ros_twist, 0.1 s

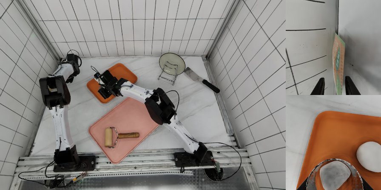R 421 184 53, 42 50 -76, 77 -64 0, 67. L 525 504 42, 11 81 -57, 1 -58 -82, 30. Camera -103 -25 847, 52 -3 -86, -4 -100 1

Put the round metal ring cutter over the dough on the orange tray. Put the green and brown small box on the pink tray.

right_twist: {linear: {x: 0.000, y: 0.000, z: 0.000}, angular: {x: 0.00, y: 0.00, z: 0.00}}
right_gripper: {position: 0.055}
left_twist: {linear: {x: 0.000, y: 0.000, z: 0.000}, angular: {x: 0.00, y: 0.00, z: 0.00}}
left_gripper: {position: 0.031}
